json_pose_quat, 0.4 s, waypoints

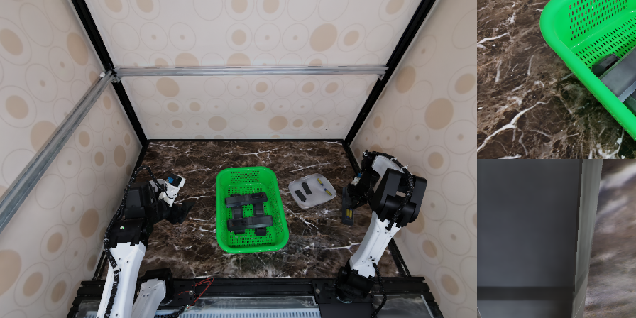R 313 -445 42, -24 9 -97, -33 -94 -1, 7. L 247 244 225, 69 -45 -57, -55 -83 -1, 74. Camera -129 65 881, 65 -1 -76, -1 -100 1
{"right": {"position": [0.313, -0.445, 0.042], "rotation": [0.026, -0.977, 0.166, 0.129], "gripper": 0.007}, "left": {"position": [0.247, 0.244, 0.225], "rotation": [0.130, 0.847, -0.259, 0.446], "gripper": 0.074}}

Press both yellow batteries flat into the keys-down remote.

{"right": {"position": [0.282, -0.431, 0.022], "rotation": [0.042, -0.964, 0.164, 0.208], "gripper": 0.006}}
